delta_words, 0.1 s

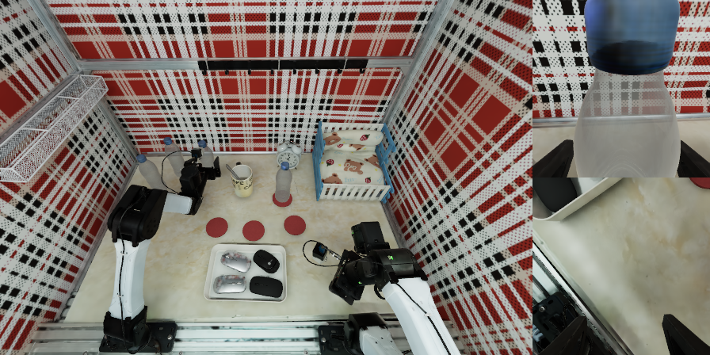R 201 673 184, -22 96 16, 54 -2 84, 65. L -256 683 665, 6 6 100, 100 0 -6, 85. Camera 796, 0 77 64, 100 0 0

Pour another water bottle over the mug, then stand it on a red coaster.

R right 0 L right 0 tipaway 0 open 1
